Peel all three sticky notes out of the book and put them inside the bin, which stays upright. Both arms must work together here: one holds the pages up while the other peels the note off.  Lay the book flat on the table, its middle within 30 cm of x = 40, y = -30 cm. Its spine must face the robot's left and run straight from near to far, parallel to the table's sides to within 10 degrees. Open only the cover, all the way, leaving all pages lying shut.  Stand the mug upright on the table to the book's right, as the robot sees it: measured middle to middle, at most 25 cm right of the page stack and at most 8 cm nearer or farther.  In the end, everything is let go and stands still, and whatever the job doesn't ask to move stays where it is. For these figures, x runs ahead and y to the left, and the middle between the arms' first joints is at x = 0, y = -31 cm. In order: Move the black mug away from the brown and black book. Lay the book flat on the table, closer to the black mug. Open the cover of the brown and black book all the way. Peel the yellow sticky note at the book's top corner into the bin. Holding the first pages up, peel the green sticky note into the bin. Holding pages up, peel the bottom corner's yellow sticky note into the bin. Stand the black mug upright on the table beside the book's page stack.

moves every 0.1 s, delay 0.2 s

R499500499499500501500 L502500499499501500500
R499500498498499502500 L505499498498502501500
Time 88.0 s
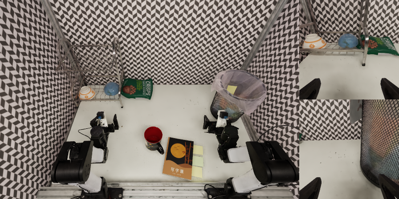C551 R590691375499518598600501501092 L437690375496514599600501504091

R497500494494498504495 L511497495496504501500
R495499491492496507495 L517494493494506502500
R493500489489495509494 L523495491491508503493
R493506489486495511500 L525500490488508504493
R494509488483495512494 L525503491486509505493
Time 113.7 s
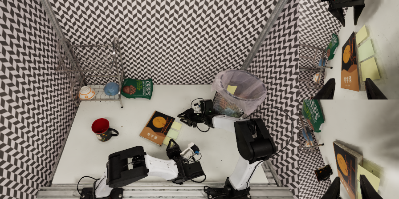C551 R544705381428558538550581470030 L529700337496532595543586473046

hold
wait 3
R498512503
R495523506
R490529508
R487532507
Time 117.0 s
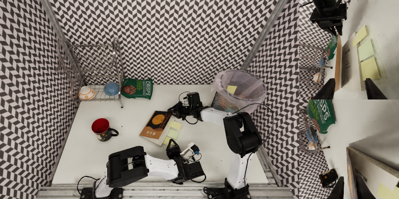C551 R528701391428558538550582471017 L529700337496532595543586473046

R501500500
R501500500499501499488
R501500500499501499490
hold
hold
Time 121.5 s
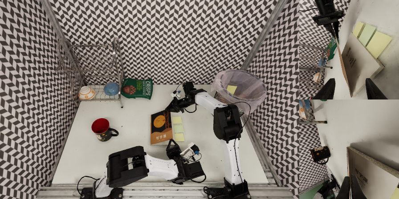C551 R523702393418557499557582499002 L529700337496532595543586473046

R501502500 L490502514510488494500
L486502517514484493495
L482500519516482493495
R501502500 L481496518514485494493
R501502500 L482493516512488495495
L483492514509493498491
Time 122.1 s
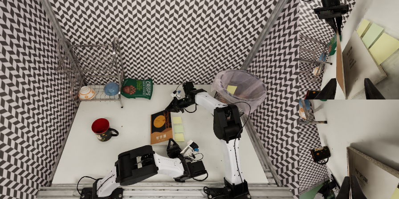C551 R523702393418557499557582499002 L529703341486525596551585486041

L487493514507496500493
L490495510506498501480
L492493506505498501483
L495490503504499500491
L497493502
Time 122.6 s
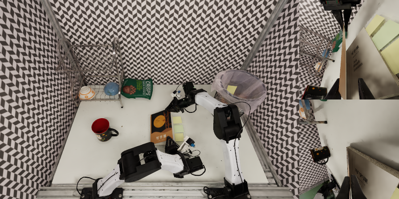C551 R523702393418557499557582499002 L525704346479518596554584496019

L497493502
L496494502
L496494501500499499486
L497495501500499500486
L499498500
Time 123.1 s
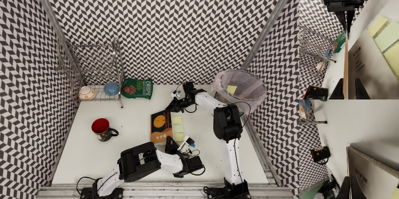C551 R523702393418557499557582499002 L525703346479516597554584498009

hold
hold
hold
hold
hold
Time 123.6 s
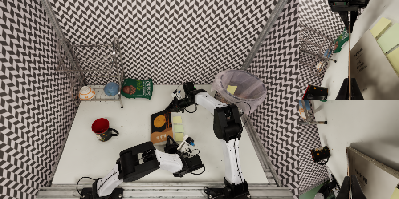C551 R524702393418557499557582499002 L525702346479516596556583498002

hold
hold
hold
R500500499500500500529
R500500499500500500529
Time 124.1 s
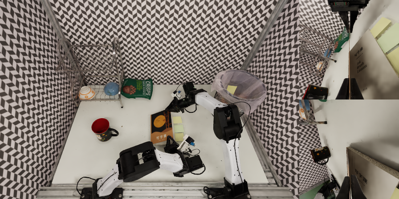C551 R524702393418557499557582498002 L525701346479517596556583498002

R499498500501499501519
R496491503504498503500
R495490504505498504500
R495490504505498504500
R501486504504498504500
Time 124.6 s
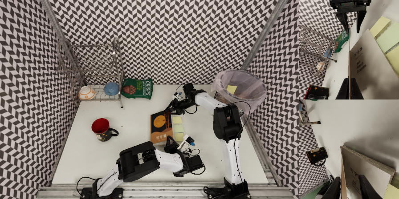C551 R525705392420561498561579493029 L525702346479517596555584497002

R507483503504498504500
R517478503507504502506
R524473503510510500506
R525473503512514500500
R519472509516516500500
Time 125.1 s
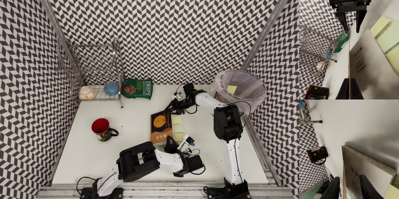C551 R527705390420560500559580494035 L525702346479517596555584497002

R513477513518516500500 L497498500501500497499
R511484513517517500500 L496496500501500494499
R513486512517518500500 L492491500501500488499
R515485511518519501500 L489485500500500481499
R523488506515518503506 L485480501499500475499
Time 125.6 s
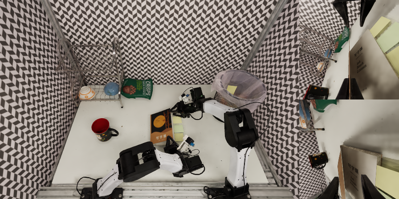C551 R532701388421559518559581495035 L524702346479516596555583498002

R533495503511517505506 L483478503499499470499
R545504499507517506510 L481479504500499468499
R546500496509515509507 L483481503500499467499
R538493497512510511508 L487485501500500468499
R529489499513505512505 L489487501500501468499
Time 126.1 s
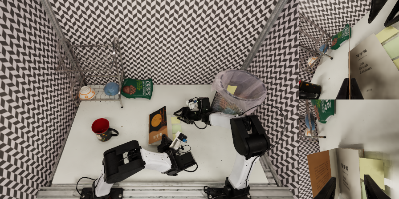C551 R541706383424554536555583491046 L517696346483522596574567498002

R518494505512497510500 L491489501500501471499
R511504506510492508500 L493490501500501474499
R505510505508492506500 L499493501500501480499
R503510504506495504500 L502495501500501485499
R502502506508497502500 L505496501500501489499
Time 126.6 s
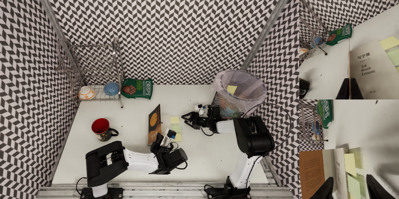C551 R551711380420544541545589493052 L511692346489525596589545499002

R502503506507499501500 L505496500499502490499
R503503505505500500500 L505496500499502490499
R504503504503501500500 L505496500499502490499
R505503503 L505497500500501491499
R505503503 L504499500500501494499
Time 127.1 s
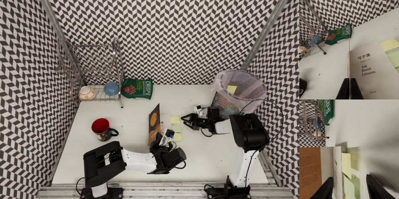C551 R550713381417539539542591499052 L510691346490526596591541499002

R505503503 L502500500
R505503503
R505503502
R505503502
R505503501
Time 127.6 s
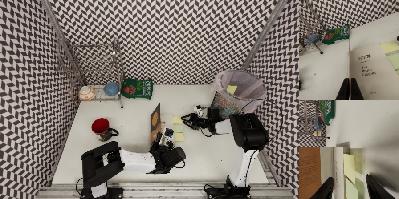C551 R550713381417538540542591501052 L511691347492526596594535498002

R503503501
R502503500
R501503499
R501503499
R500503498
R500503498
R500502499
R500503499
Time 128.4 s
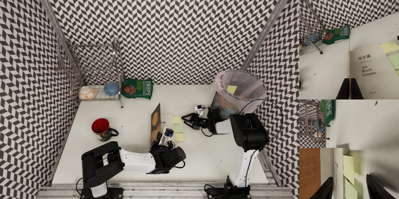C551 R551713382417538541542591501052 L511691347492526596594534498002

R500503499
R500502499
R500502499
R498500503499501499500
R495498507499503499500
R491499507499503499500
R487499507499503499500
R483499506
R479499504
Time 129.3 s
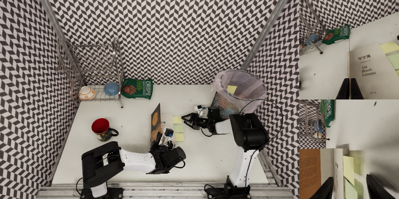C551 R551713382418538542542591500052 L511691347492526596594534498002

R480497502499500500488
R482494501499500501488
R487490501499499501480
R489485501501499502487
R489479502502498503480
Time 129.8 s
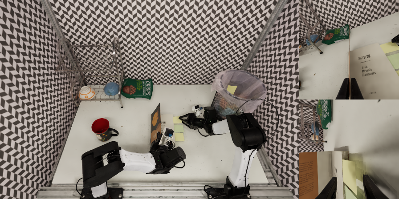C551 R547715383421542544545589497037 L511691347492526596594534498002

R489471503504497503486
R489470504505497503486
R489468505507497504492
R488467507509496503490
R489470506508496502493
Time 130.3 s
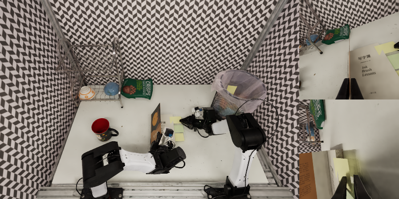C551 R547716382422545543546588491009 L511691347492526596594534498002

R489474506507497501495
R491480505505498500500
R492485504504498500500
R496491502
R499496501
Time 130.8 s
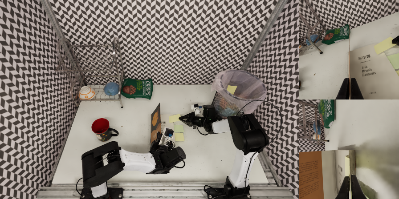C551 R544709383419541543545589498001 L511691347492526596594534498002

hold
hold
hold
hold
hold
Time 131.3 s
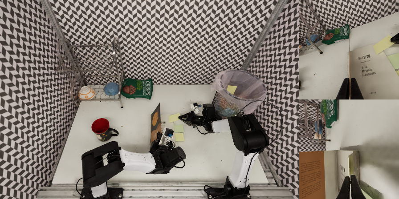C551 R544709384419541543545589499000 L511691347492526596594534498002

hold
R504492500
R507484501
R511472501
R514461502
R517445502508502496500
R516435498513503490500
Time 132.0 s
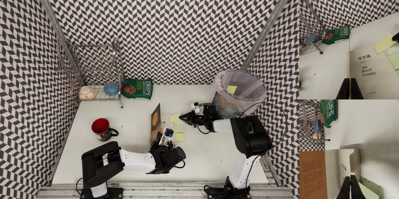C551 R545706383421544542547588496000 L511691347492526596594534498002

R515429493517504482500
R515428493520506477500
R520429494521508472500 L500500500500500500521
R522432493521509469500 L500500500500500500521
R530433498518514472500 L500500500500500501515
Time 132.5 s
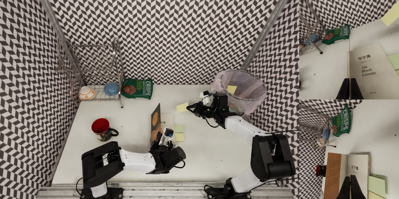C551 R552678382432547556562578509000 L511691347492526596594534498004

R537434501516517477500
R544435506514520483500 L484497498493499486500
R548435509513522486500 L469495496486497471500
R553436512513522489500 L452497496485494456507
R560436514514523490500 L446500496487492447507
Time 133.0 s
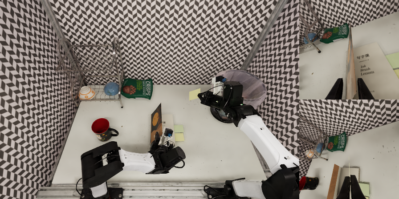C551 R563649381459548577584552512000 L510691346495530595596528496022

R566446514511522488500 L448518496489490445509
R569455514507520486500 L456528497491490443506
R574472517499517484500 L467534499491489442507
R579489520493515482500 L476535501491489441500
R581504520488514481500 L490530501491488448500
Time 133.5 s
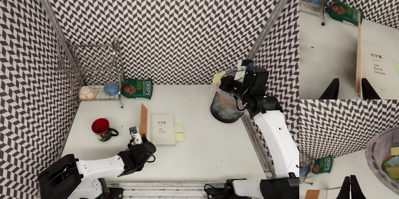C551 R587626385491540591593537493000 L485697345503545589594469512034

R580512518486513480500 L501524501492488454500
R563526517482507484500 L511509496495490469500
R549537517479503489500 L511500489496491482500
R528556518474498495500 L508493485497491492500
R516570518471495499500 L503492484496490499500
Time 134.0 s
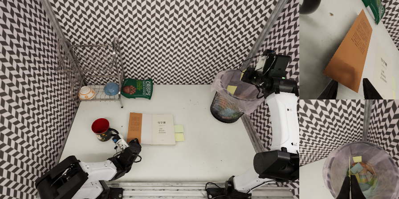C551 R618627392518554582595512471000 L477711344512554583565432535037

R508576517471495502500 L501487487498492509500
R506575515473496504500 L499484486500496517500
R505566513479498504500 L503482486503503528500
R505559512484499504500 L506480486505508535500
R504548511489499504500 L512482489507516545500
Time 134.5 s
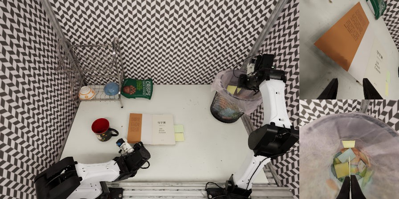C551 R624654399516581557596500473000 L484707337510558581566435538037

R503540512492500504500 L517482491509522553500
R503530512495500503500 L520482493511527558500
R503522511498500503500 L523481495512530559500
R502511510 L526482497512532560500
R502505510 L529483498513533560500
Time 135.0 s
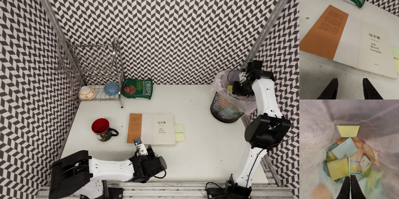C551 R624672400513590542597498475000 L495703332504555584596474512037

R502505509502501502500 L534487499512531562500
R502504509502501502500 L536490501512528564500
R502504509502501502500 L540494503513526565506
R502504509502501502500 L539496504513525565506
R502505508 L536498504513524564506
